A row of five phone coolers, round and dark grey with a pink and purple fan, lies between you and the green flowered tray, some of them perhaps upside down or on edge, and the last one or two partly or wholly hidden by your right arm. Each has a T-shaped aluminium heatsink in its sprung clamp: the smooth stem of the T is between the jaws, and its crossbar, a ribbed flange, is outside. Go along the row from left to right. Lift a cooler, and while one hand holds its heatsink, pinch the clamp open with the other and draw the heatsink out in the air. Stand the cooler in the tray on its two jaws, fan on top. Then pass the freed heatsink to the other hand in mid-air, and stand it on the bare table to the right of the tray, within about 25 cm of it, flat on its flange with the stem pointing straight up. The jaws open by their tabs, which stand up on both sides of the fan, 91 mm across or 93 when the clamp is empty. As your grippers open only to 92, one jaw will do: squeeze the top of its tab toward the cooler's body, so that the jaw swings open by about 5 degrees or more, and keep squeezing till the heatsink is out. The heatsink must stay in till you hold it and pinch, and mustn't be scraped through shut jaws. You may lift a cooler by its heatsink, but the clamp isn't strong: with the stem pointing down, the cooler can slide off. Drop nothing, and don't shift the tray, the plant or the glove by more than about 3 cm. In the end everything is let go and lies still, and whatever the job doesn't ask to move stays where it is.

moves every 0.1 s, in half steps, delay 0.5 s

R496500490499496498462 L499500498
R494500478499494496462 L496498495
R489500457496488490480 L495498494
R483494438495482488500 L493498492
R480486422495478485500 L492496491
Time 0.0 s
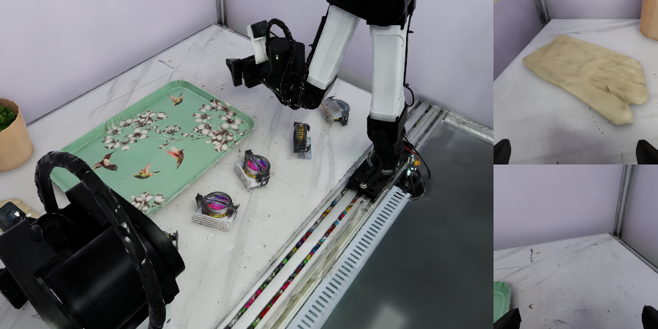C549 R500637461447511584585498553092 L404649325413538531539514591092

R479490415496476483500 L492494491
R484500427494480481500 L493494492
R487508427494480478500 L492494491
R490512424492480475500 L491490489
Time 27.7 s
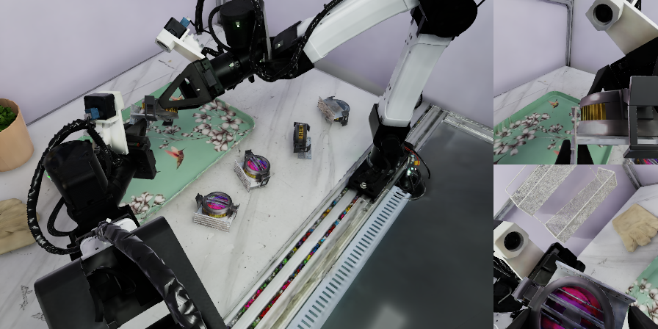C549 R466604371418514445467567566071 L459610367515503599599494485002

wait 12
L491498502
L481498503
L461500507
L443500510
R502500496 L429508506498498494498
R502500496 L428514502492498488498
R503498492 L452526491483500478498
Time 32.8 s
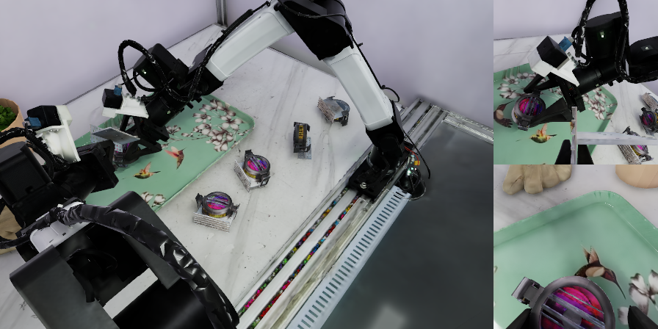C549 R435653392427560469462501592071 L444619363516524596592461494002

R482516513504504507490
R485522513504504507490
R486522512504504505490
R489516512504504505490
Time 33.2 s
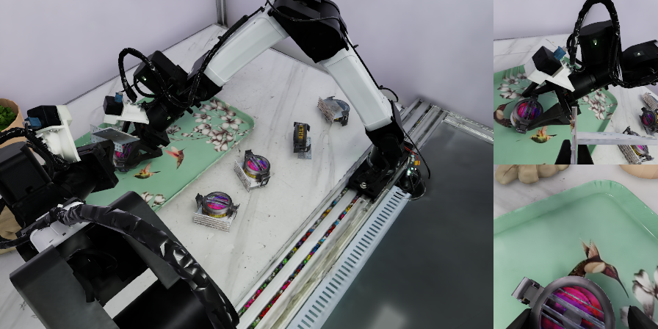C549 R434656393427561470462500592071 L444619363516524596592461494002

R491516511503504503490
R491516511503506503490
R492514512503506503490
R494516511
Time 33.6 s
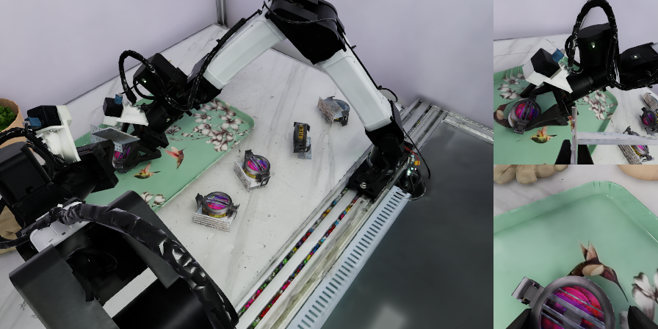C549 R433657393426560470461498592071 L444619363516524596592461494002

R495514510
R499514508
R502514506
R505514503500502494490
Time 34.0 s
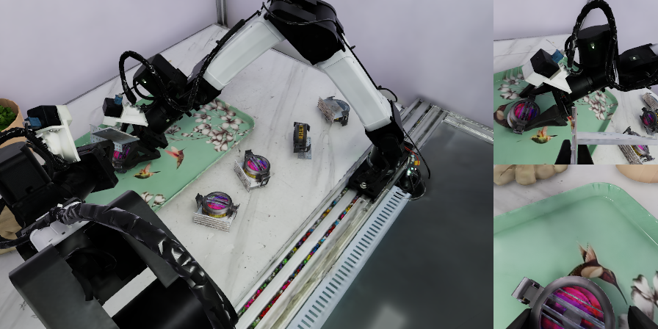C549 R433657393425559470461497592071 L444619363516524596592461494002

R507514502499502493490
R507514502499502493490
R507514502498502494490
R506514500498500494490
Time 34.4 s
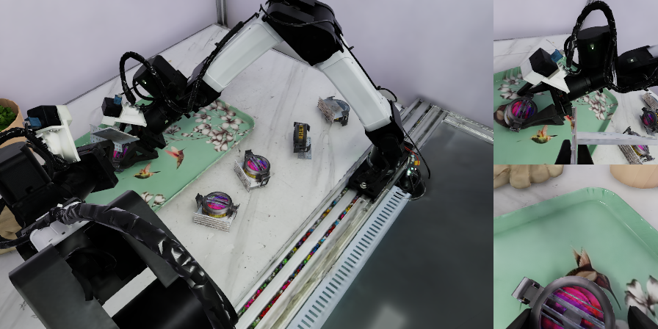C549 R431657394423557472463495593071 L444619363516524596592461494002

R507512499498500494490
R507514499499500493490
R506512498498500494490
R506512498
R507512499
R506512498
R506512498
R506510498
R506512500
R503508500500500497522 L503502500499498498498
R501502502499500498522 L504504499496498495498
R500502503500500500520 L508506501493498492498
R485470505502498511500 L510506502491498489498
R480454504506498516500 L514510501487498485498
R480454504504498517500 L518510503486498481498
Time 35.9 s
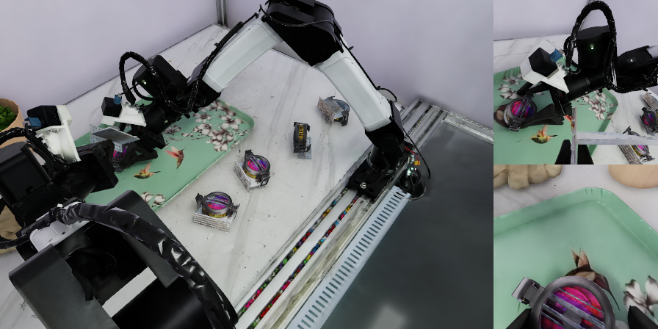C549 R431657394423557472463495593072 L444619363516524596592461494002

R481444506504498517500 L520510504483498478498
R483434504504496517500 L521508506482496476498
R487414506504498517500 L525506507479496473498
R491394508504498517500 L526504509476496473498
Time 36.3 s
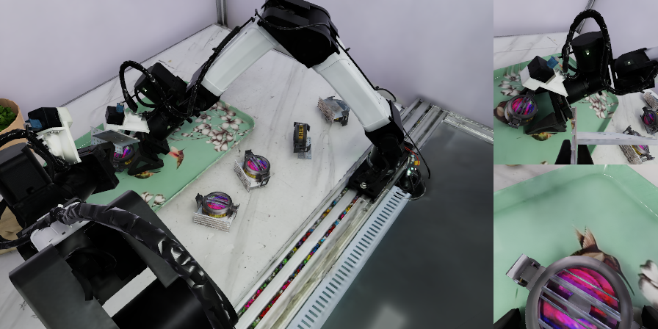C549 R433663394427562472464500593091 L444620363516525595592460495002

R497368508504498517500 L526504509475494471498
R501340510504498520500 L525508507475494471498
R489342512505498524500 L517504504482494476498
R476354512506498532500 L507498502488496484498
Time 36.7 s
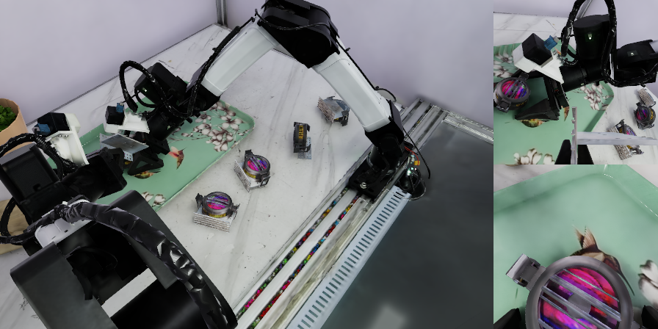C549 R433663394427562472464500593092 L447625363519532593587450500002

R471372509508496533500 L503494503492496491498
R490366501502498533500 L508494506490496488498
R509344495499498535500 L512498508486496483498
R505344496499498535500 L512498508490498485498
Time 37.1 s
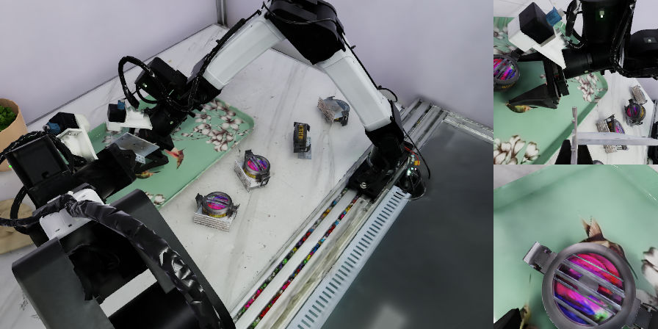C549 R437662393431567471464504593092 L451627364522539589581441506002

R490358498500498537500 L507496505492498488498
R492368497499498535500 L507498505490498488498
R519378486493498532460 L514502507487498485498
R543368476491500532460 L518504508483498480498
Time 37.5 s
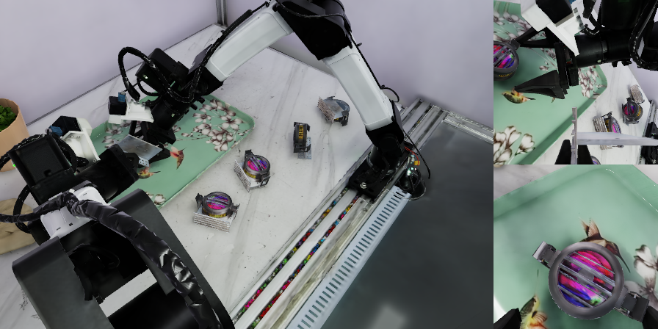C549 R440657394433568471465505594092 L453629363523543587576436511002

R547354472489500536460 L521506509482498479498
R516358478493498541480 L514502507486496483498
R517366477490498540489 L515502505484496482498
R528378471487500540500 L517504504483496480498
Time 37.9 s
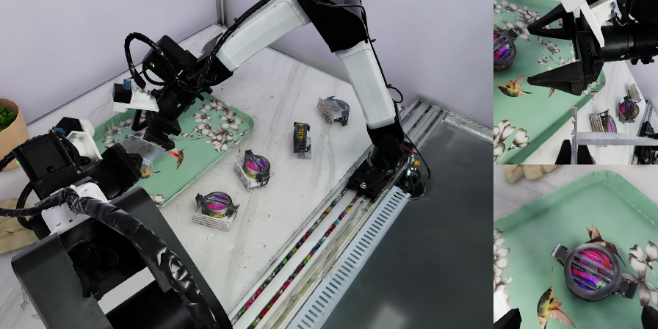C549 R444650393431567472467507594083 L454630364525545586573433514002

R547382465485500537500 L519506507482496479498
R548370461484500540500 L521508506480496477498
R543362458484500543500 L521508506480496477498
R544368456483500541500 L521506506480496477498
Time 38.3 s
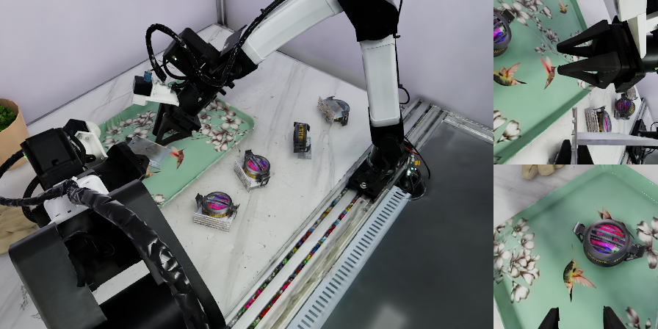C549 R454645391431566471471512595034 L456631364528548583568429518002

R543378458484500540500 L518504506482496479498
R536388459483498538500 L518504506483496480498
R528396462486498539500 L517504504484498482498
R518400466487498537500 L515502503486498483498
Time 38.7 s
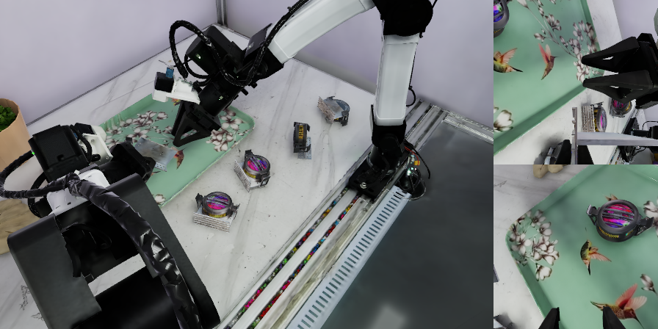C549 R465642389430565470477519595033 L459634365532552580562425524002

R503404473493496538500 L511498504490498488498
R482412476496496538500 L511496504490498488498
R469420476499496538500 L511494504492498488498
R465426478500494537500 L511494504491500489498
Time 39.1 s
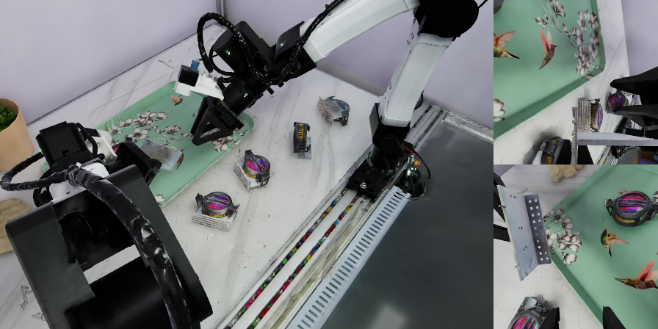C549 R477635383427560467481528594033 L462636365536555576554422531002

R465432480502496536500 L513496502491500489498
R463436485503498534500 L514496504491500489498
R463434485502498536500 L513496502492500488498
R460432484503498537500 L513494502492500488498
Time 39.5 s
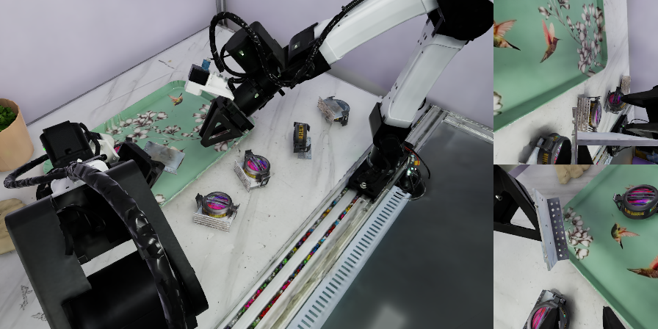C549 R481633380426557465482533593033 L463637365538556574550421535002

R461430489503498537500 L511492504494500490498
R467428492504496536500 L510490505495500491498
R469424495504496536500 L510490505496500493498
R472422495503496537500 L508490503496502493498
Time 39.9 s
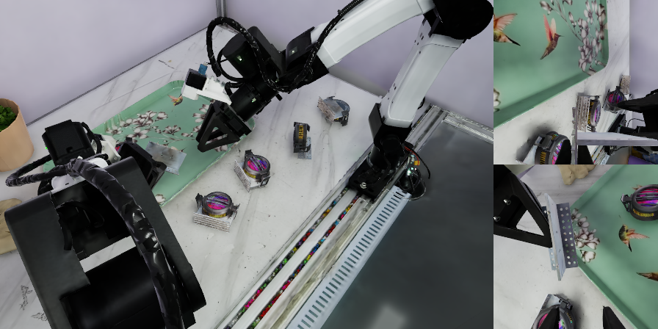C549 R479634377426557464482535592033 L463638366539557572548420537002

R472422495503496537500 L508490503498502494498
R472422495504496536500 L508490503498502494498
R475426495503496534500 L508490501
R480434496504496529500 L508494501
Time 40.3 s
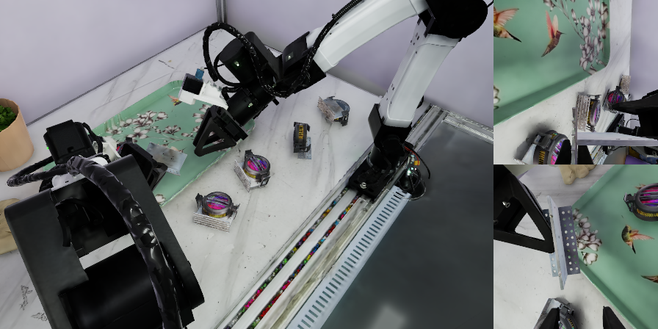C549 R478635376426557464482535592033 L464639366539558572546420539002

R482442497502498524500 L506496498
R487460498502498517500 L504498499
R490478498501498510500
R494488500
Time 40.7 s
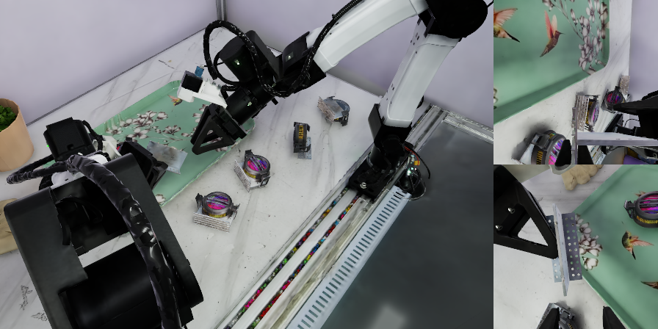C549 R477634376424554464481534592033 L464638366540558571545420539002

R497494500
R497496500
R497496500
hold
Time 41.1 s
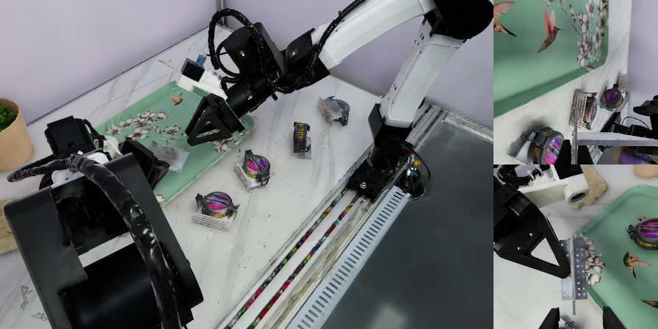C549 R475627375419546464477531592033 L465638366542558570544419540002

hold
R502504499
R503506500
R503506500
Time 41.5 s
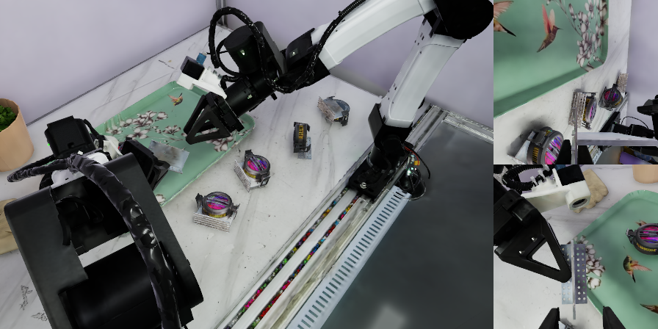C549 R475626375418545464476530592033 L465637366542557570544419540002

R501504502
R501506502
R501506502
R502504499
R502504499
R501506502
R496508498
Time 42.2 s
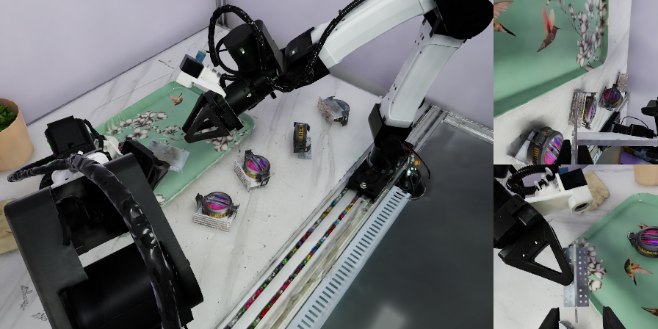C549 R474625375418544463475530592033 L465637366542557570544419540002

R491512492
R480518483
R470522478
R470514484
R468506491
R469500495501506504500
R471502494501504504500
R474504494
R476504497
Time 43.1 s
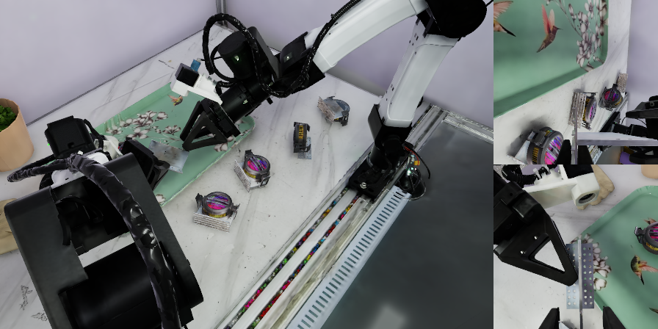C549 R473629372420547462474531591033 L465637366542557570544419540002

R476504497
R475504495
R478504496
R483502499
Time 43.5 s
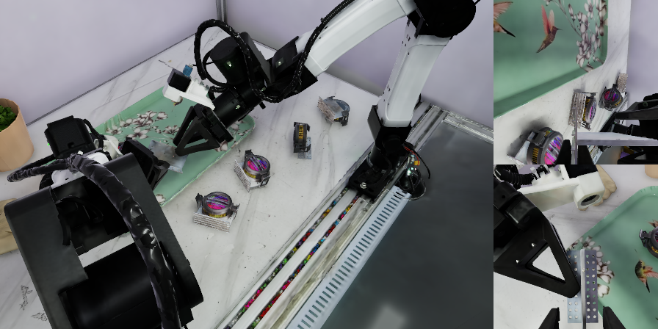C549 R470630371420547462474531591033 L465637366542557571544419540002

R487500500
R489498502
R489498502
R490498501500506503489
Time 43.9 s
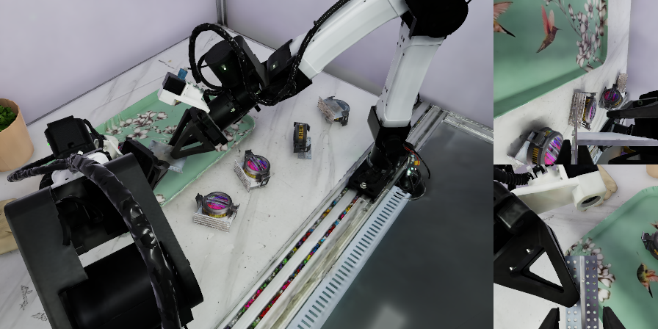C549 R468631370420547462474531591033 L465637366542557571544419540002

R492500499501504502489
R494500500500502500494
R496500501
hold
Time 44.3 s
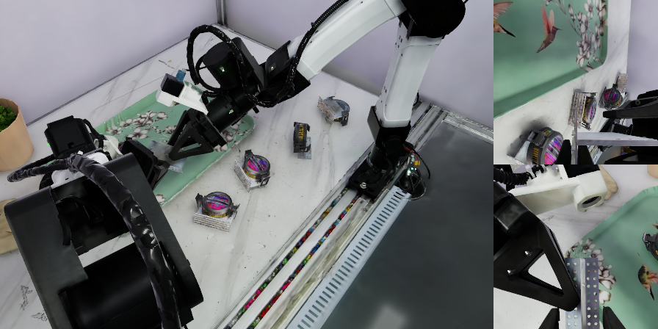C549 R467631370420547462474531592033 L465637366542557571544419540002

hold
R501500502500500500478
R501502502500500500478
R501502502500500500492
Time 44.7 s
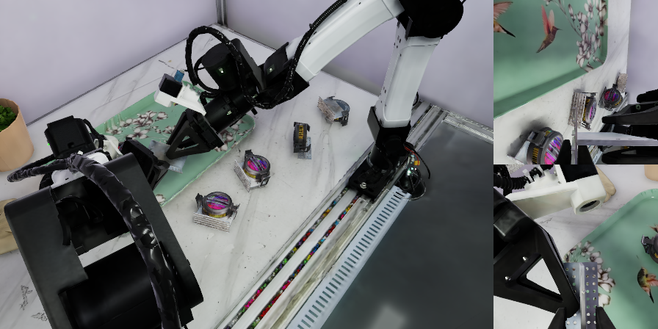C549 R466631369419546463475530592023 L465637366542557571544419540002

hold
hold
hold
hold
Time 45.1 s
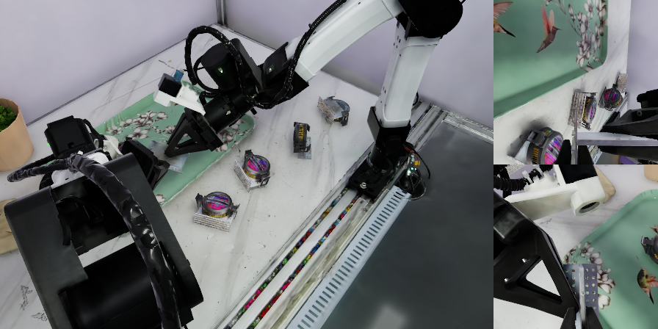C549 R465631370419546463475530592005 L465637366542557571544419540002

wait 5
L500500500500500500516
L500500500500500500516
L500500500500500500513
R504504499
R504504499 L496494493
R503504500 L491488484
R503504497 L483476468
